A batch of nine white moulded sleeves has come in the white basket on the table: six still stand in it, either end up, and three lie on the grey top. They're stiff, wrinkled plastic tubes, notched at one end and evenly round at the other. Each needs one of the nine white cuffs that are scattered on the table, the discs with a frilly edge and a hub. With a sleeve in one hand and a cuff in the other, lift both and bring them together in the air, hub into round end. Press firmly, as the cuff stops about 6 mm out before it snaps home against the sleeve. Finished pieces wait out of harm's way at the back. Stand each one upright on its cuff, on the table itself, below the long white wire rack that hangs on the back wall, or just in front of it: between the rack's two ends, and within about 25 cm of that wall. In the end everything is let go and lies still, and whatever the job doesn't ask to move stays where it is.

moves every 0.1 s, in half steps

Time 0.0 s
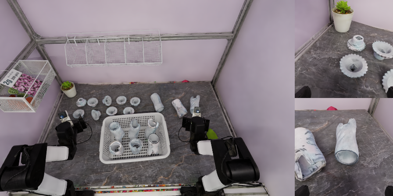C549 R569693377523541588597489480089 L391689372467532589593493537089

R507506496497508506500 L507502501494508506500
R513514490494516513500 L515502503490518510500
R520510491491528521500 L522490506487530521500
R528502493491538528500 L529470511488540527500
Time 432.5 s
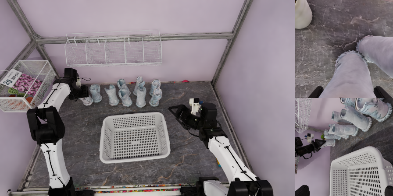C549 R531662364431537563547588500088 L396686414493588547598497521058

L466512496497488506490
L469510497497490506490
L478508498498492505490
L490502499
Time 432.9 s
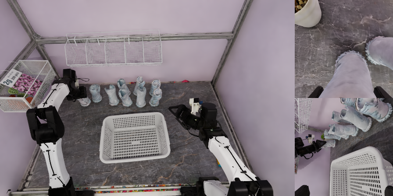C549 R531662364431536563547588501088 L392688414488588545597500525058

hold
hold
L504498502
L505498502
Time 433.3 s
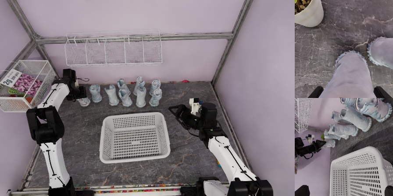C549 R531662364431536563547588501088 L391688414487588545597501526058

L505498502
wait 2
L500508504
L499518507
L499518507
L500526504
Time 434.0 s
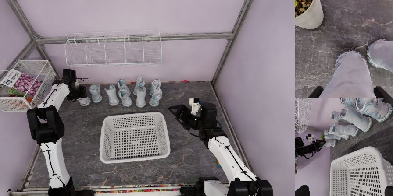C549 R531662364431537563547588501088 L391688415487588546597500526058

L503530501
L502532499
L502536495
L501542490
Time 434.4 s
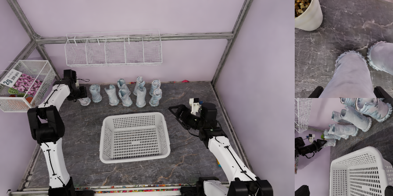C549 R531662364431537563547588501088 L391690416487587547597500526058

L503540489493500499490
L503534489493502499490
L501528490
L501524490496500500527
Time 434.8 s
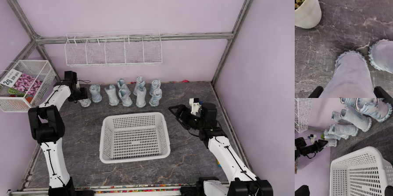C549 R531662364431537563547588501088 L391692415487587547597500526058

L503524489493502499527
L503520489495502498524
L502520487493500499500
L502520487493500499500
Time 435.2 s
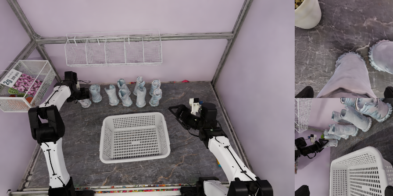C549 R531662364431537563547588501088 L391692415487587547597500526083

L504520486493502499500
L500518488493500499500
L502514492
L502508495
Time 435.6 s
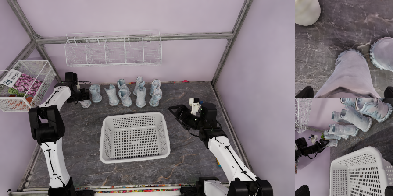C549 R531662364431537563547588501088 L391694415487588546597500526083

L502508495
L500506496
L500506496
L499504498
L500500500
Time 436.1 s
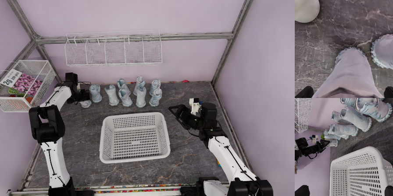C549 R531662364431537563547588501088 L391695414487589544597501526083

hold
L498496501
L498496501
L499496503
L501496502
L499496503
L499496503
L499496503
L502490495
L503484485497500499500
L505462472
L507440459496500500500
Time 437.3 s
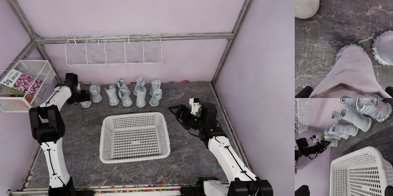C549 R531662364431537563547588501088 L391696412488590541597501526083

L508412454
L510388453505500502500
L511380439510500501500
L514390423509500500500
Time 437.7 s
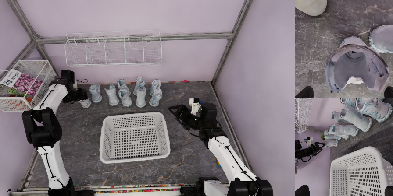C549 R531662364431537563547588501088 L392683405487590542596502526083

L515416418
L514438428
L511458443
L512470452
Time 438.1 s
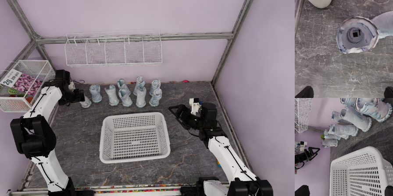C549 R531662364431537563547588501088 L393676395487590542596502526083

L510470460
L509468467
L509468474506500499500
L509464472507500501500
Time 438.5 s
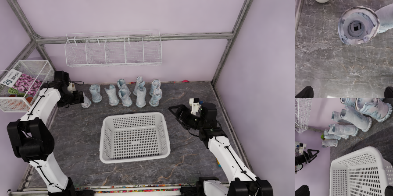C549 R531662364431537563547588501088 L394675391487590542596502526083

L510462465507500501500
L509464472507500501500
L507468480507500501500
L506474490506500499500
